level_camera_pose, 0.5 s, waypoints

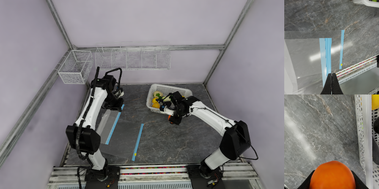R 210 752 411, -13 98 15, 43 -8 90, 57. L -136 648 416, 28 96 3, 93 -27 -23, 3. Camera 886, 0 77 64, 100 0 0
R553688353487598515543492590057 L466662354528596503593473477003

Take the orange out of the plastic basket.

R551704353486597519548490587053 L466662354528596503593473476000
